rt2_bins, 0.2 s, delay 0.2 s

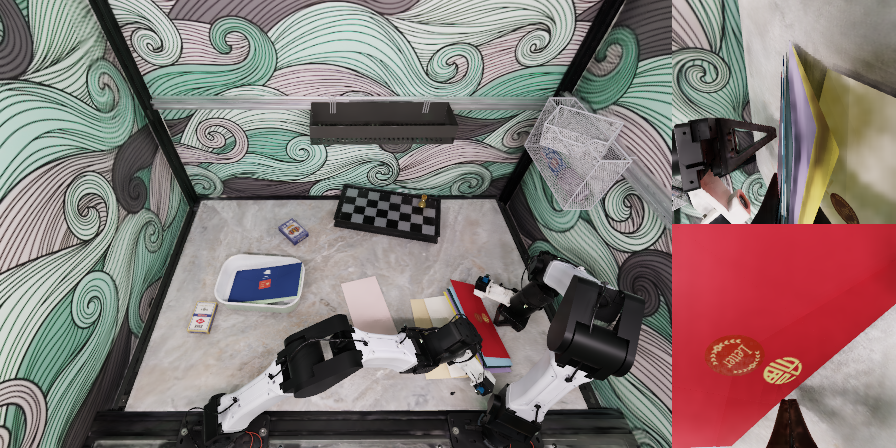R 253 -388 25, -1 24 -97, 75 -64 -17, 0. L 194 -303 52, 35 -78 -52, -11 51 -85, 10. Camera -128 53 884, 65 0 -76, -1 -100 0

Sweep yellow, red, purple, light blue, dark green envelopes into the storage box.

0 128 126 135 126 134 105 255 128 131 139 127 131 134 255
